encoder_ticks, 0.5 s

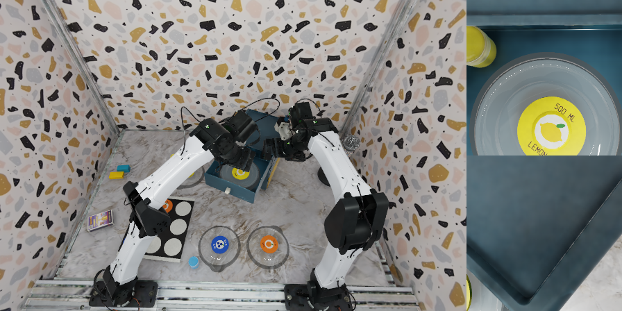R joints 11 102 102 -67 -18 6, 396 -179 226, 33 37 -87, 21 -93 -31, 93. L joints -50 128 148 -82 -11 -23, 359 -48 248, 45 -21 -87, -40 -92 2, 74. Camera -139 -43 866, 64 1 -77, 2 -100 0
2174,3207,3209,1291,1848,2112,93,1480,3505,3728,1114,1919,1791,74

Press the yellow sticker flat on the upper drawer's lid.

2228,3188,3126,1373,1930,2174,94,1486,3525,3753,1120,1922,1794,0
